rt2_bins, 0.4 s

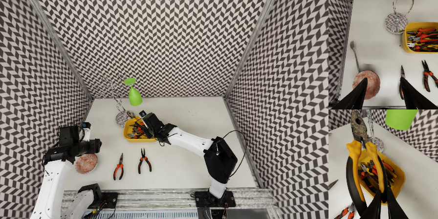R 353 46 160, 63 39 -67, 62 -77 15, 14. L 232 329 182, 57 1 -82, 1 -100 0, 67. Camera -106 -51 869, 64 0 -77, -1 -100 -1

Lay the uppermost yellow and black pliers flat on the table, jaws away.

0 56 100 105 95 139 59 255 128 128 128 128 128 128 76
